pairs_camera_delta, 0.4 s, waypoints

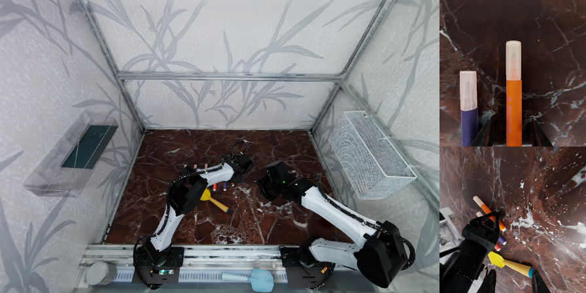R 180 184 824, -36 18 92, 46 89 1, 38. L 68 169 981, 1 25 97, 100 0 -1, 39. Camera 884, 1 -63 -78

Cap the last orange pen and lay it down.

R: grip=+1 | L: position x=-5 y=-10 z=-19 rotation rx=+0.4 ry=-1.2 rz=+0.4 grip=+1
